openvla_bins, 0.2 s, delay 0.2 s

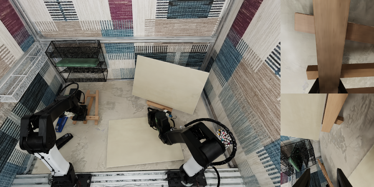R 59 119 913, -37 -43 83, 3 88 47, 42. L -367 159 929, 5 51 86, 4 -86 51, 23. Camera 879, -1 -63 -78

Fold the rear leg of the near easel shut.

145 127 137 125 148 150 164 128 131 131 128 128 129 0
